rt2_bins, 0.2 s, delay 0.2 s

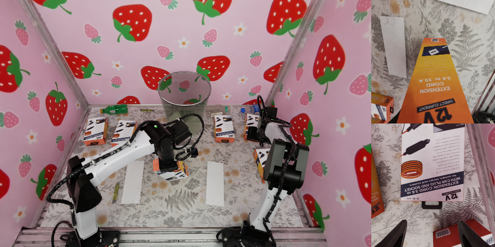R 446 -431 81, 41 -11 -91, -25 -97 0, 71. L 245 3 183, 10 -7 -99, -99 -14 -9, 50. Camera -116 -57 885, 63 0 -77, -1 -100 0

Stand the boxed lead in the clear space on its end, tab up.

0 128 128 128 128 128 128 60 129 126 126 128 128 127 155
